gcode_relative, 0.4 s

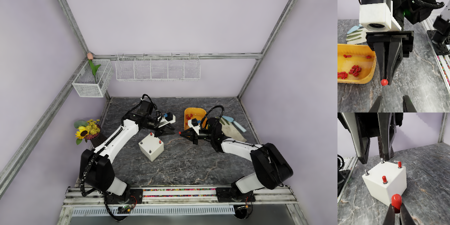R 279 -21 180, 12 98 -16, 98 -14 -13, 8. L 269 37 235, -5 -87 -49, -100 5 1, 21. Camera -124 60 877, 63 -1 -78, -2 -100 0

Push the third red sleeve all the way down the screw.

T1 G91 G1 X-5.3 Y11.6 Z7.2 A0.8 B-1.5 C1.3 S3.9
T2 G91 G1 X0.0 Y0.0 Z0.0 A0.0 B0.0 C0.0 S21.8
